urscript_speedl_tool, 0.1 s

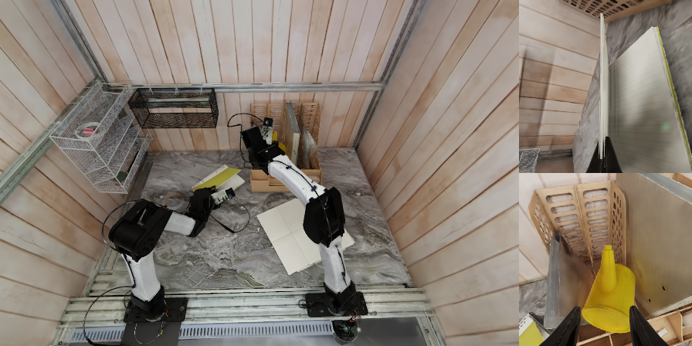R 29 624 669, 22 46 86, 96 2 -26, 47. L -211 806 580, 9 32 94, 34 88 -33, 2. Camera 879, -1 77 64, 100 1 0

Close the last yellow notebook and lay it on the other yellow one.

speedl(in_tool([0.002, 0.000, 0.090, 0.00, 0.00, 0.00]), a=5) # right
rq_move(123) # right
speedl(in_tool([0.004, -0.001, 0.002, 0.00, 0.00, 0.00]), a=5) # left
rq_move(213) # left
